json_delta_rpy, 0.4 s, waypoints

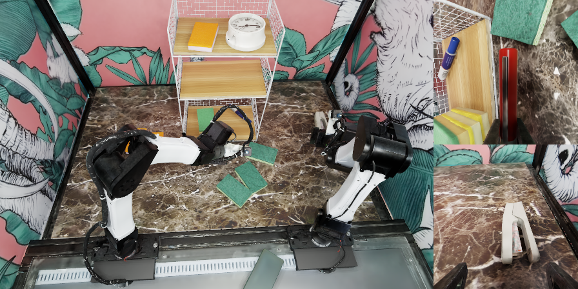R 394 -426 57, 89 -12 -44, -13 -99 0, 79. L 326 -27 62, 56 -37 -74, -78 8 -62, 15. Camera -190 38 838, 57 -4 -82, -6 -100 0

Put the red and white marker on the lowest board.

{"right": {"position": {"x": 7.4, "y": -12.7, "z": 2.8}, "rotation": {"roll": 0.1, "pitch": -1.4, "yaw": 1.7}, "grip": 0.86}, "left": {"position": {"x": 26.9, "y": -35.0, "z": 19.7}, "rotation": {"roll": -0.2, "pitch": -8.2, "yaw": -3.6}, "grip": 0.00}}
